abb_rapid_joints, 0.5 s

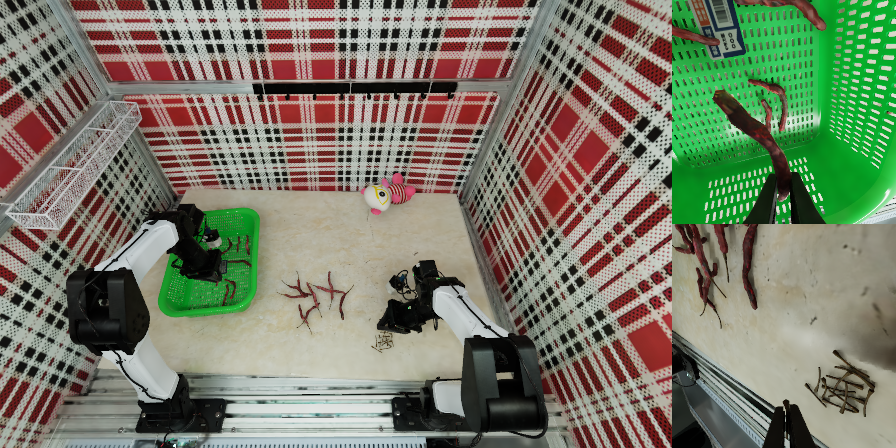R joints 3 76 39 -52 -38 1, 194 -192 72, 1 61 -79, 2 -79 -61, 2. L joints 1 102 81 -69 13 0, 325 272 105, -1 -22 -97, 1 -97 22, 8. Camera -127 -70 878, 64 0 -77, 0 -100 0
T_ROB_R: MoveAbsJ [2.8,75.5,39.0,-51.6,-38.1,1.4], vmax, fine, tool0;
T_ROB_R: g_MoveTo 2.3;
T_ROB_L: MoveAbsJ [0.9,102.1,80.7,-69.3,13.5,0.1], vmax, fine, tool0;
T_ROB_L: g_MoveTo 8.5;

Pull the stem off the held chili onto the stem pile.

T_ROB_R: MoveAbsJ [-0.7,76.7,32.8,-50.0,-34.5,-7.8], vmax, fine, tool0;
T_ROB_R: g_MoveTo 0.3;
T_ROB_L: MoveAbsJ [2.5,104.3,67.2,-52.1,9.2,3.4], vmax, fine, tool0;
T_ROB_L: g_MoveTo 5.1;
